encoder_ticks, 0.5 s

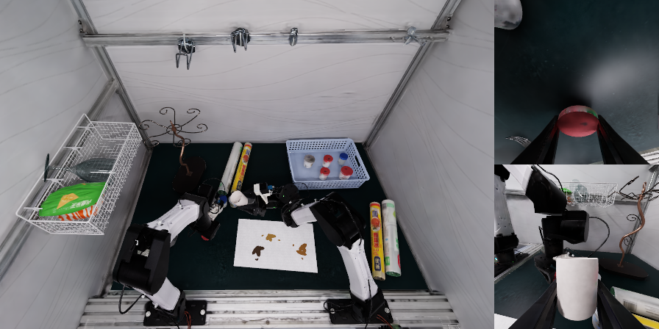R joints 32 131 65 78 -60 6, 343 88 140, -6 99 10, 100 5 6, 46. L joints -17 94 56 -49 1 15, 268 224 29, 3 -3 -100, -51 -86 1, 52. Camera -83 62 905, 62 0 -78, -1 -100 -1
2415,3542,2784,2933,1360,2115,46,1860,3116,2687,1487,2060,2215,52

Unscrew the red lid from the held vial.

2415,3542,2784,2933,1360,2115,32,1861,3134,2676,1491,2045,2210,45
